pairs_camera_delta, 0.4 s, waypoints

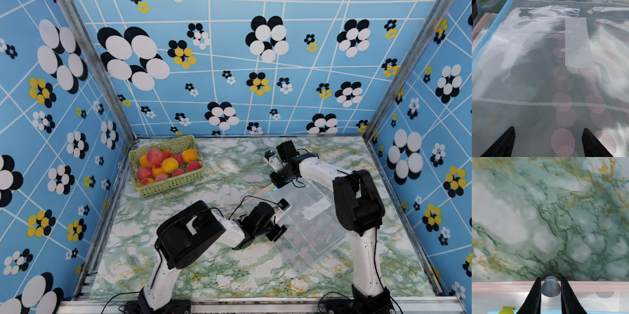R 170 101 1036, -22 33 92, 83 -43 36, 18. L 165 237 926, 67 0 74, 58 63 -52, 68. Camera 884, -1 -64 -77

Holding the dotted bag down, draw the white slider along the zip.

R: position x=+32 y=-23 z=+11 rotation rx=+0.7 ry=+0.1 rz=+0.4 grip=-10 | L: position x=-6 y=+9 z=+6 rotation rx=-1.5 ry=-1.6 rz=+1.2 grip=-1
